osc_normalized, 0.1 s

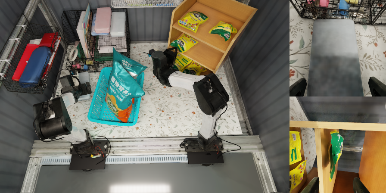R 463 -169 213, 83 -53 -15, 13 -8 99, 47. L 354 390 51, 69 9 -72, 14 -99 1, 89. Camera -186 -5 936, 46 1 -89, -2 -100 -2

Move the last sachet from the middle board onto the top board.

[0.025, -0.020, -0.011, 0.000, 0.000, 0.000, -0.03, 0.000, 0.000, 0.000, 0.000, 0.000, 0.000, -1.00]
